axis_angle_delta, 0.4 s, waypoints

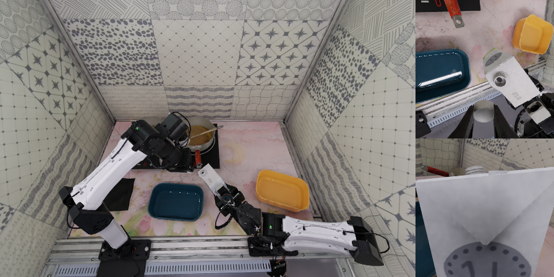R 175 -83 199, 83 52 -20, 56 -78 28, 50. L 206 35 307, 4 -44 -90, -14 -89 43, 24. Camera -127 -21 890, 63 -2 -78, -2 -100 1

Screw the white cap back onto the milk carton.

right position: 0.2 -0.2 0.2; rotation: -0.05 -0.93 0.38 0.6; gripper: 0.6
left position: 0.3 -3.0 0.6; rotation: -0.39 -0.29 -0.87 5.6; gripper: 1.3
